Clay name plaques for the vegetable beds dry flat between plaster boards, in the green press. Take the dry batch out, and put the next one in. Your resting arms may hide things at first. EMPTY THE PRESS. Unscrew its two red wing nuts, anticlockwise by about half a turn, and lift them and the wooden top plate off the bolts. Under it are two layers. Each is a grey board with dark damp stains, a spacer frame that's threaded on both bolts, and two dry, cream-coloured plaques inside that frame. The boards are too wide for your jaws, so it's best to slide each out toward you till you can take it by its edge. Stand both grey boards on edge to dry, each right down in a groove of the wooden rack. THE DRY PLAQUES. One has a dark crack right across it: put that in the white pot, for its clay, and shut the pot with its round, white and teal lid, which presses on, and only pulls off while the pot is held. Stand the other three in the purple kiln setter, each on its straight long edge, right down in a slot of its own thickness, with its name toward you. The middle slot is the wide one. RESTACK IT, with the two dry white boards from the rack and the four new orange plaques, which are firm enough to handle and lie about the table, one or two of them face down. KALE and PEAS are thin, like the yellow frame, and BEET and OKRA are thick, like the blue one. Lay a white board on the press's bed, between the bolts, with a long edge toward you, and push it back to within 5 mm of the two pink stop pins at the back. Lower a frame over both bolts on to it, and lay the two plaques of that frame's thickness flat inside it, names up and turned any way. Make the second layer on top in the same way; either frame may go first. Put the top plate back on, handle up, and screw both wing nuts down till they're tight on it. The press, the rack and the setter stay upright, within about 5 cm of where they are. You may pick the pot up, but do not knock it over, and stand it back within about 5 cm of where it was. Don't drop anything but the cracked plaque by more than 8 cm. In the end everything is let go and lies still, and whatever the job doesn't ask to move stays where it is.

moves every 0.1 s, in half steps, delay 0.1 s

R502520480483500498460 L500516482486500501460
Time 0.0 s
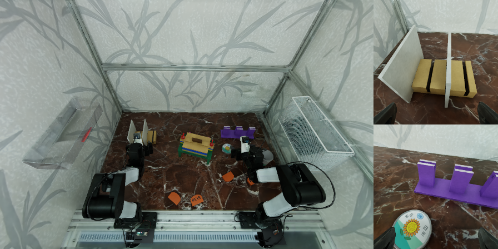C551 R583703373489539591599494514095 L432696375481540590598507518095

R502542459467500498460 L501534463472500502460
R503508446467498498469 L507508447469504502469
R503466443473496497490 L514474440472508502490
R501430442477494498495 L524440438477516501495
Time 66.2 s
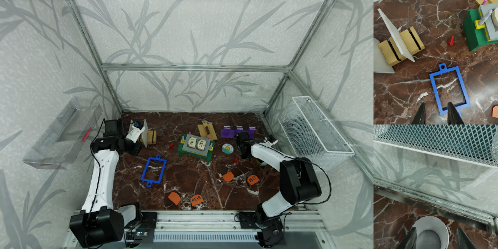C551 R617684353589538525531491405049 L443667351527582550589499454024

R345474523460462550500
R328494524456462549500
R324514520451464545500
R325522512450466541500
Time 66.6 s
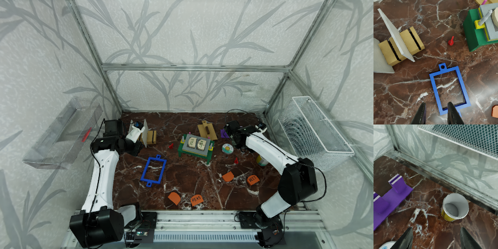C551 R593674361571559538553490415054 L443667351527582550589499454024

R326518511451468539500
R327516514457470536500
R328516515459468536500
R334520515465468536500
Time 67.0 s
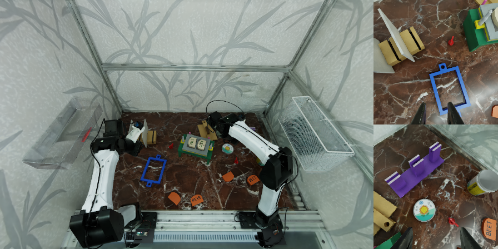C551 R566673369552576539568490428054 L443667351527582550589499454024

R338522516469466537500
R341524510472462540500
R336526506475458542500
R350538494472456540500
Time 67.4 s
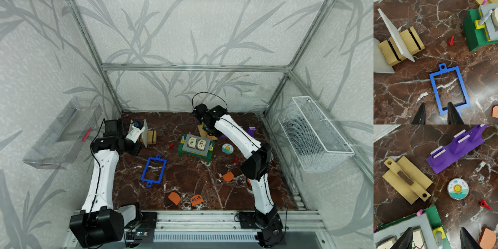C551 R541672377530587540580500440054 L443667351527582550589499454024

R362546486469456537500
R399560472462458528500
R427566461459462519500
R466568448455468511500
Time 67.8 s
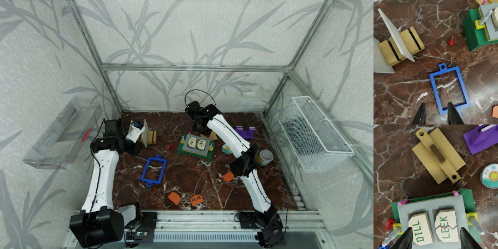C551 R525677378509593535589508455054 L443667351527582550589499454024

R493562445456476507500
R504552450463482505500
R511528461473490506500
R503496476488494511500
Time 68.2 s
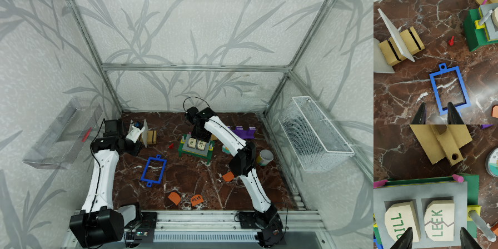C551 R525689372509598516593497464054 L443667351527582550589499454024

R491478484495496514500
R485474487498496514500
R485480487498496511500
R487484488498496511500
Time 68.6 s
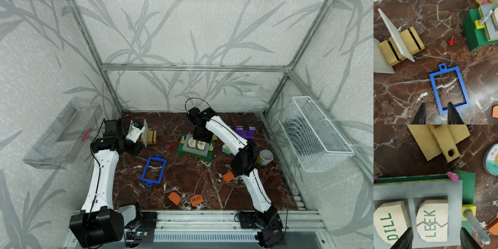C551 R526689371508599513594497465054 L443667351527582550589499454024

R487484488498498511500
R488484489498498509500
R491490492497498506500
R494496495
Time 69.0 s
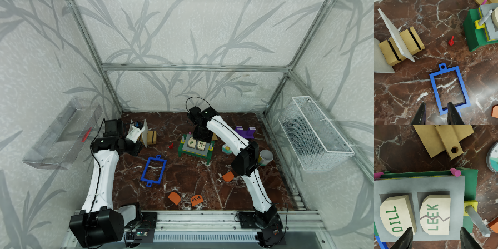C551 R525687370504599513594501466054 L443667351527582550589499454024

R497498497
hold
hold
R501506499
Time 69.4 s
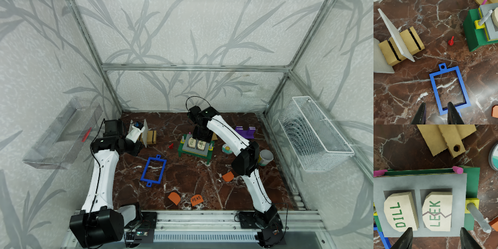C551 R524686369502599513594502467054 L443667351527582550589499454024

R501506499
R500506500
R501506501
R501506501
R501508501
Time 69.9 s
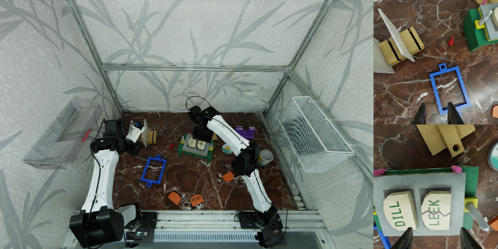C551 R525686369503599512594502467054 L443667351527582550589499454024

R499506501
R499506501
R500506503
R501506501
R501506501
R499506501
R499506501
R500514503
R502520504
R501526501
R501522501
R499512504
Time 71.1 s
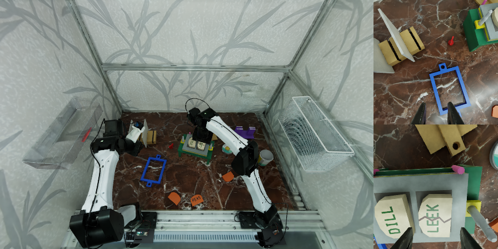C551 R525690369505599510594499467054 L443667351527582550589499454024

R497502506504500504500
R497498506504500504500
R500492503
R501488501
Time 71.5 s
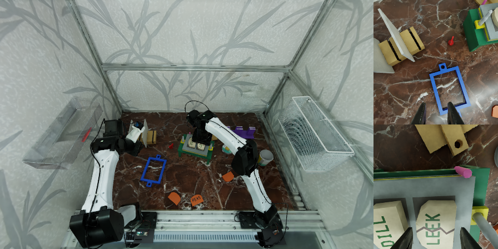C551 R525694369505599510594499467054 L443667351527582550589499454024

R501486501
R501484501
R503484500
R503484500
R503484500
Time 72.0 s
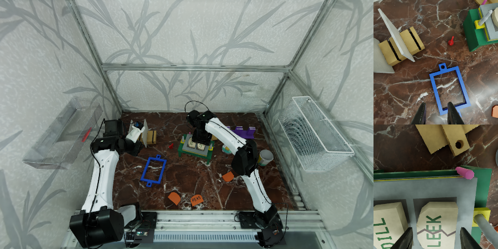C551 R524694369505599510594499467054 L443667351527582550589499454024

R503484500
R501482501
R501486501
R501494501
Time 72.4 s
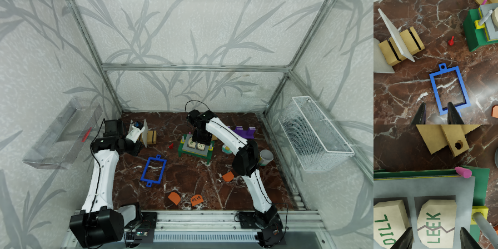C551 R525693369504599511594500467054 L443667351527582550589499454024

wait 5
R500502500
R503500503
R501506501
R501512501
R500518500
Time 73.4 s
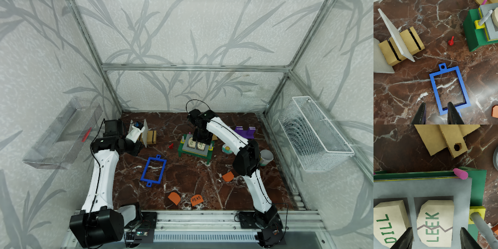C551 R525692370504599511594500467054 L443667351527582550589499454024

R500522500
R499516501
R497506503
R497498503
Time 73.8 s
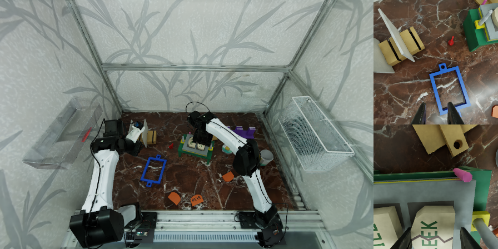C551 R525696369505599510594499467054 L443667351527582550589499454024

R497496503
hold
hold
hold
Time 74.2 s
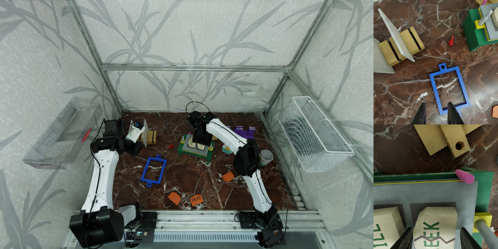C551 R525696370504599511594500467054 L443667351527582550589499454024

hold
R500500500501502501460
R500500500501502501460
R500500500500502500460
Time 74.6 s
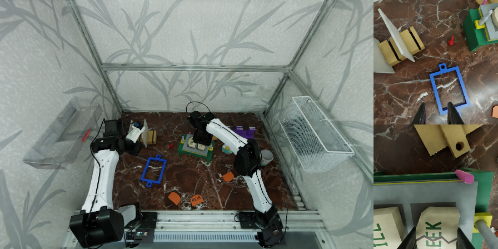C551 R525696370503599511594501467043 L443667351527582550589499454024

R500500500500502500460
R500500500500502500460
R504496493496502499490
R509494487493500496490
R511478485493500496490
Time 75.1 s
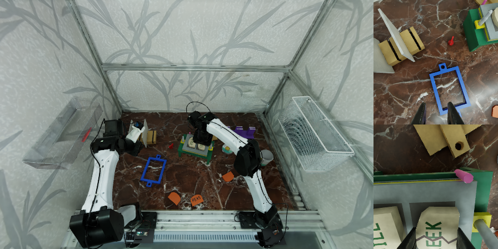C551 R525696370504599511594500467043 L443667351527582550589499454024

R509462487496500496490
R496446502503502503490
R488442513509502505490
R475448516512500508490
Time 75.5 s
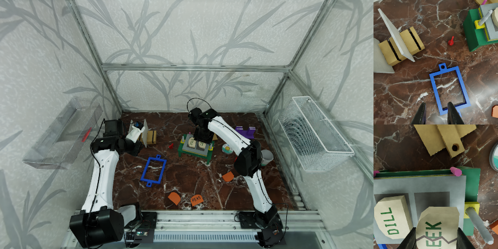C551 R525687370501599514594503466043 L443667351527582550589499454024

R467462513512498508490
R469492505504488501490
R473512503501480496490
R498520496498462485490
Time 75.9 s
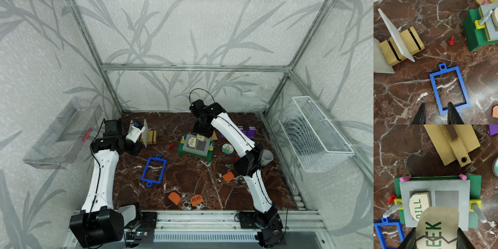C551 R523675373494597524594514468043 L443667351527582550589499454024

R522518493496446478490
R570506488495432463490
R611484481499424453490
R652456480505422443490
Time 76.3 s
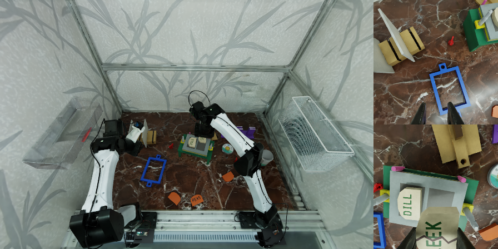C551 R527679371499598518600503491043 L443667351527582550589499454024

R670442481508420434490
R670444481506424422490
R669456482502428408490
R665464481494436398490
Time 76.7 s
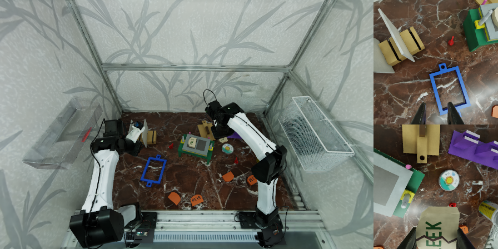C551 R553670366521595524593474524043 L443667351527582550589499454024

R662464481490444391490
R652460486487454392490
R645462485481460392490
R635472487469464397490
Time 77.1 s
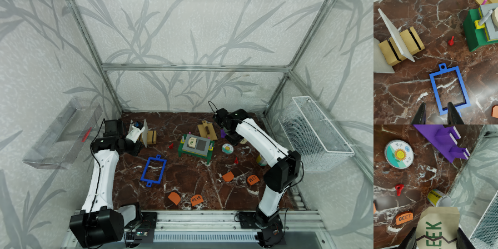C551 R576667360556578528562438549043 L443667351527582550589499454024

R628482489459468402490
R617500489439468413490
R609512490424468423490
R596522492406470443490
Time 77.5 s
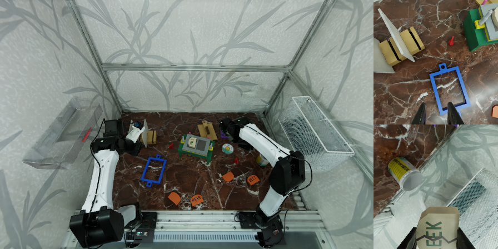C551 R596667356581554522525434571043 L443667351527582550589499454024

R585534493393472458490
R570544503397474474490
R557560508400476486490
R546566517423480493490
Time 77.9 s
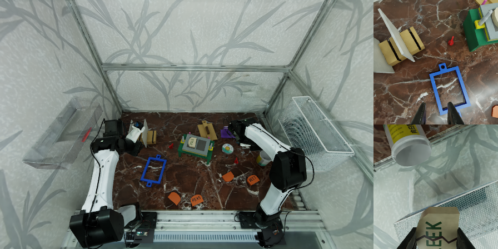C551 R610671355588547508509467594043 L443667351527582550589499454024

R538570521445482496490
R536574508460486497490
R538576494467490495490
R533564487473494494490
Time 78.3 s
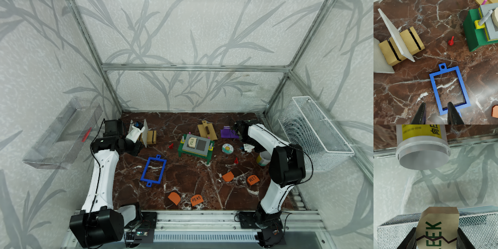C551 R617680356588548502503490599043 L443667351527582550589499454024

R526548489478496494490
R514528496484496494490
R508518500486496495490
R506512500488496495490
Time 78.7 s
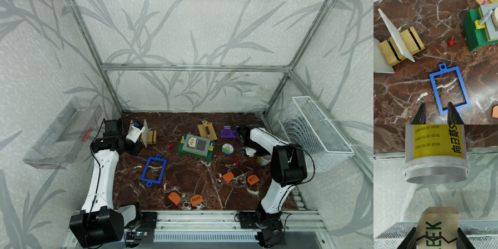C551 R621686354588548499503496600043 L443667351527582550589499454024

R505510497487496494490
R504510496487496494490
R503510494487496494490
R504508496488498495490
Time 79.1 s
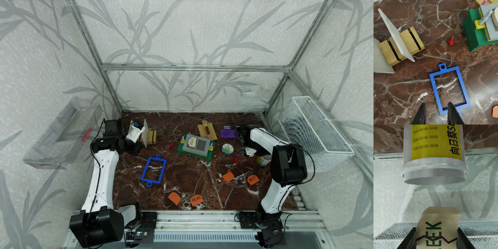C551 R621686355588548499502497600043 L443667351527582550589499454024

R503506497491498495490
R501504499493498496490
hold
hold
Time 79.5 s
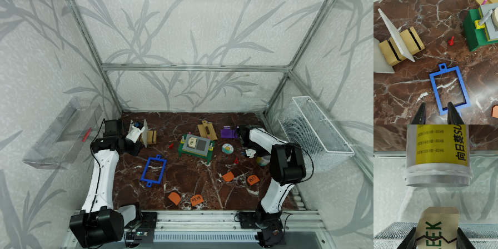C551 R622688355589546499501500600043 L443667351526582550589499454024

hold
hold
hold
hold
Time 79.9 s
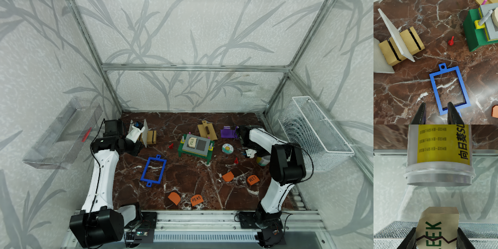C551 R622687354589546498501501600043 L443667351526582550589499454024

hold
R499516499
R497530500
R499534501
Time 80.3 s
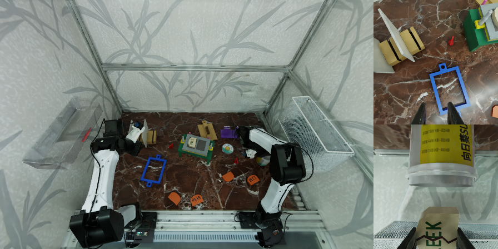C551 R622688354589546498501503600043 L443667351526582550589499454024

R498532509
R498524511509502502490
R498522511510502501490
R498522509509500502490
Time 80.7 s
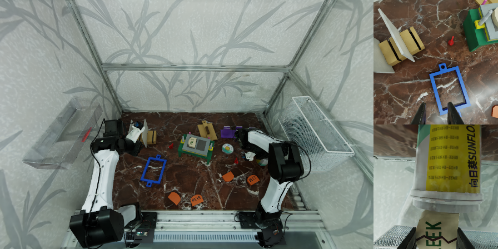C551 R622693353589545497501505600043 L443667351526582550589499454024

R498522509507500501490
R498520509510500501490
R498518511509502502490
R498514509507502501490
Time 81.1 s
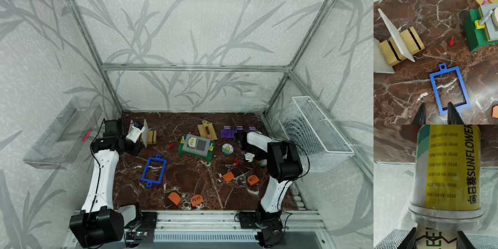C551 R622696353589545497501505600043 L443667351526582550589499454024

R498508509507502501490
R498504509510500501490
R498500509510500501490
R498500509510500501490
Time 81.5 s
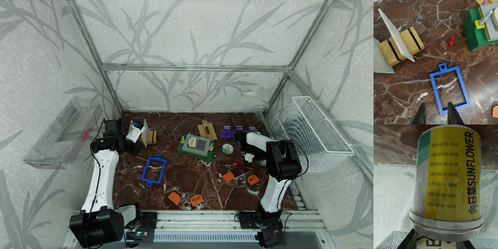C551 R622698353589545496501506600043 L443667351526582550589499454024

R499496510510502501490
R499496507509502502490
R500496506507502501490
R497496506
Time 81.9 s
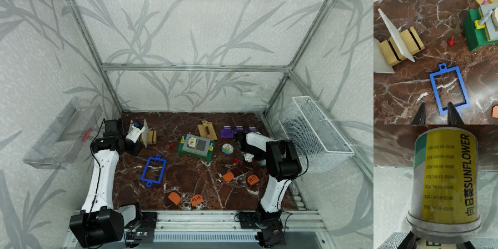C551 R622698353589545497501504600043 L443667351526582550589499454024

R499496504
R499496504
R500496503
R500496503
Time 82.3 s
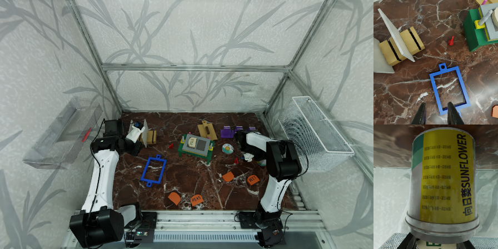C551 R622698354589545497502502600043 L443667351526582550589499454024

R500496503
hold
hold
hold
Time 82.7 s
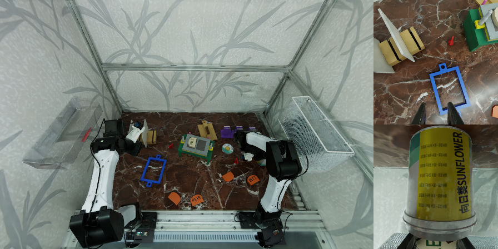C551 R622698354589545498502502600043 L443667351526582550589499454024

hold
hold
R499500499499500501514
R499500499500500500513
R499500499500500500512
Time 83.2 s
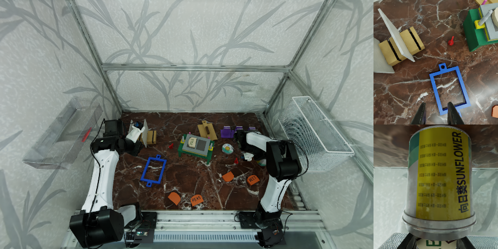C551 R622698354589545498502502600050 L443667351526582550589499454024

hold
hold
hold
R501496490494500500500
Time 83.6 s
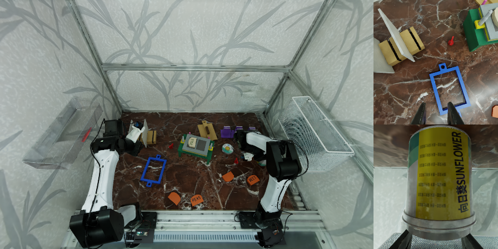C551 R622698354589545498502502600056 L443667351526582550589499454024

R502492483490502499500
R495478482490502499500
R485464484492502500500
R472450486499508507500
R461442484504512514500
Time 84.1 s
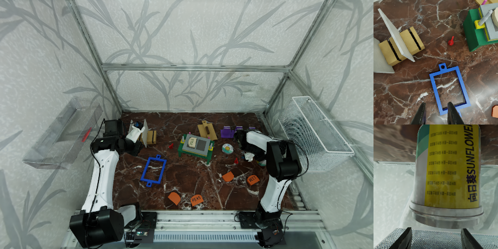C551 R621694353589545495503504600056 L443667351526582550589499454024

R438446498517522529500
R420454511528530541500
R400474528537536555500
R386498535540540563500
